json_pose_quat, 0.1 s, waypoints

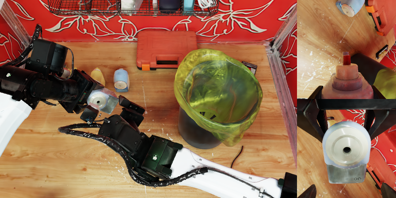R 280 88 252, 79 42 -45, 62 -54 57, 81. L 331 151 255, 33 -44 -83, 63 -55 55, 54. Camera 12 -24 838, 46 3 -89, 2 -100 -2
{"right": {"position": [0.280, 0.088, 0.252], "rotation": [0.055, 0.707, 0.476, 0.520], "gripper": 0.081}, "left": {"position": [0.331, 0.151, 0.255], "rotation": [0.282, 0.879, 0.380, 0.068], "gripper": 0.054}}

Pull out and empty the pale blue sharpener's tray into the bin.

{"right": {"position": [0.277, 0.086, 0.258], "rotation": [0.049, 0.711, 0.473, 0.518], "gripper": 0.082}, "left": {"position": [0.331, 0.151, 0.253], "rotation": [0.279, 0.879, 0.380, 0.068], "gripper": 0.014}}
